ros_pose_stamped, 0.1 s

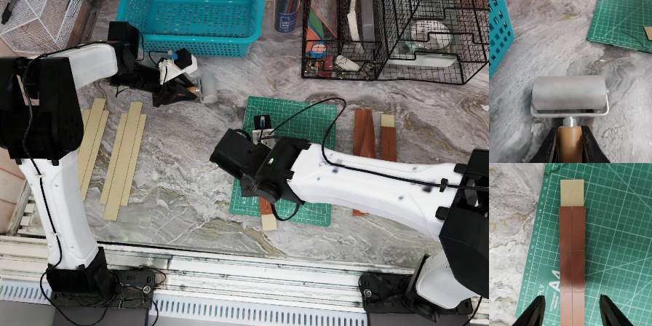R 224 -18 61, 35 4 -94, 10 -99 0, 52. L 460 165 16, 12 -76 -64, -99 -16 1, 22. Camera -1 -3 721, 36 4 -93, 2 -100 -4
right_pose: {position: {x: 0.2237, y: -0.0176, z: 0.0610}, orientation: {x: -0.983, y: -0.050, z: -0.178, w: 0.010}}
right_gripper: {position: 0.0522}
left_pose: {position: {x: 0.4604, y: 0.1655, z: 0.0165}, orientation: {x: 0.692, y: -0.585, z: 0.321, w: 0.276}}
left_gripper: {position: 0.0224}

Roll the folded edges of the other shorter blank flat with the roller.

right_pose: {position: {x: 0.2307, y: -0.0143, z: 0.0580}, orientation: {x: -0.981, y: -0.055, z: -0.186, w: 0.008}}
right_gripper: {position: 0.0525}
left_pose: {position: {x: 0.4586, y: 0.1651, z: 0.0143}, orientation: {x: 0.683, y: -0.587, z: 0.328, w: 0.286}}
left_gripper: {position: 0.0000}
